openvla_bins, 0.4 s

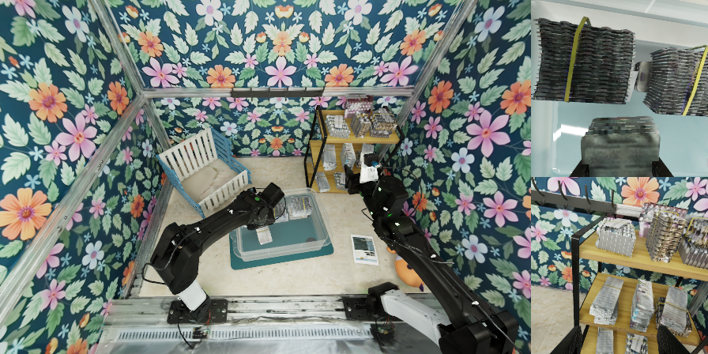R 303 -35 728, -9 -71 70, 99 -16 -4, 59. L -20 173 846, 2 36 93, 96 -26 8, 41. Camera 885, 0 -63 -77

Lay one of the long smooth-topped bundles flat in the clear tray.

151 98 133 133 127 142 163 118 143 140 127 125 140 83
